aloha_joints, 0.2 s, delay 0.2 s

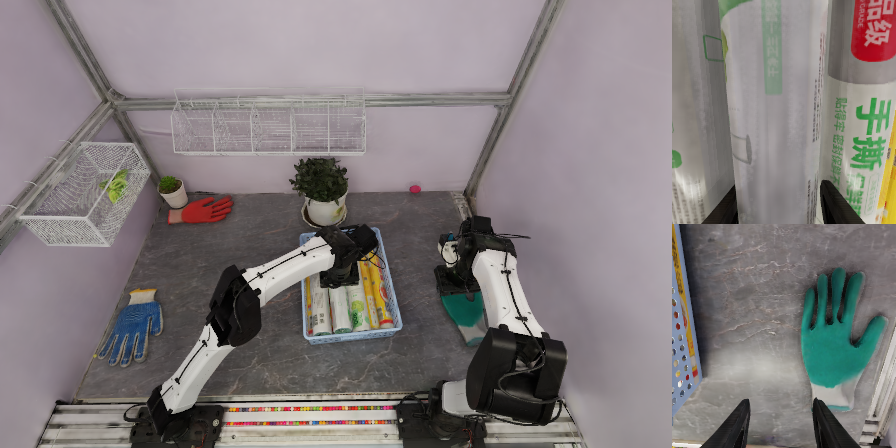R joints -13 82 66 -64 -4 -19, 277 -354 141, 20 3 -98, 10 -99 -1, 46. L joints -53 139 130 -73 -12 -57, 336 -70 77, 23 2 -97, 10 -100 0, 55. Camera -114 -61 879, 63 -1 -77, -1 -100 0
[-0.920, 2.426, 2.262, -1.268, -0.204, -0.999, 0.59, -0.223, 1.423, 1.154, -1.110, -0.066, -0.329, 0.49]

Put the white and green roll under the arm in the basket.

[-0.920, 2.433, 2.329, -1.333, -0.200, -0.999, 0.59, -0.120, 1.395, 1.121, -1.106, -0.052, -0.224, 0.27]
